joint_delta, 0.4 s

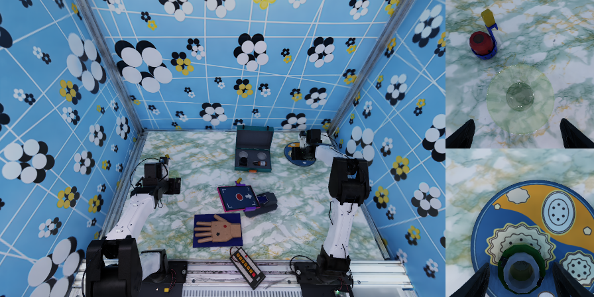R joints -4 127 92 -21 -3 -4, 544 -339 28, 54 0 -84, 0 -100 0, 69. L joints 3 70 40 -20 3 4, 325 311 108, 63 -3 -77, -3 -100 0, 91. Camera -119 67 883, 64 0 -77, 1 -100 0

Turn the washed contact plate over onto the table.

R501507507516500502499 L503482521484506505501
